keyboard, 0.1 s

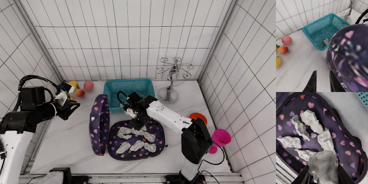R -2 754 390, -16 98 8, 65 4 76, 44. L -293 555 394, 44 60 67, 84 -1 -54, 20. Camera 887, 0 76 64, 100 0 0

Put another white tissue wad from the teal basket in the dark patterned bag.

R> d1 f19 s11 q3 l1 x44 L> x1
